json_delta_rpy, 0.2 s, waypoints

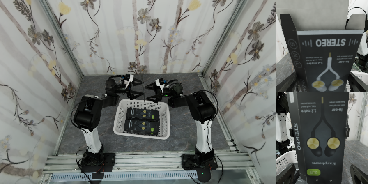R 367 5 204, -11 99 9, 99 12 -8, 94. L 359 45 261, 0 -100 8, -100 0 3, 89. Camera -155 44 883, 61 3 -79, 2 -100 -2

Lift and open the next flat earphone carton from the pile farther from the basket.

{"right": {"position": {"x": -5.9, "y": 6.8, "z": 0.7}, "rotation": {"roll": 0.0, "pitch": 0.5, "yaw": 1.3}, "grip": 1.00}, "left": {"position": {"x": -1.6, "y": -1.1, "z": 2.1}, "rotation": {"roll": -0.1, "pitch": -0.8, "yaw": 0.1}, "grip": 0.92}}
